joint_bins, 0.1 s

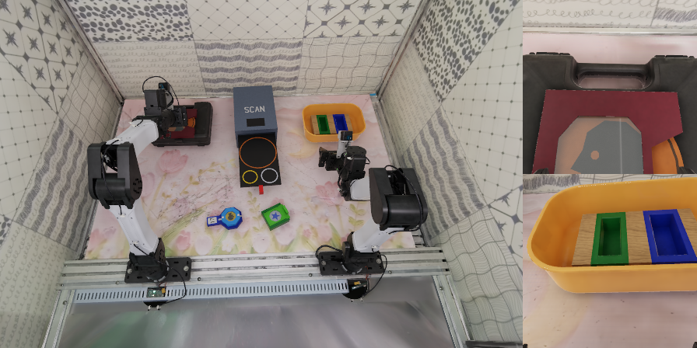R joints -2 90 23 44 -6 2, 390 -303 81, 91 7 -42, 4 -100 -7, 90. L joints -3 110 79 -10 -1 -2, 534 285 134, 75 -2 -66, -1 -100 3, 76. Camera -187 -10 941, 49 -2 -87, -4 -100 0

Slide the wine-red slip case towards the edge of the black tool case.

128 128 128 128 128 128 255 128 131 133 124 128 128 214
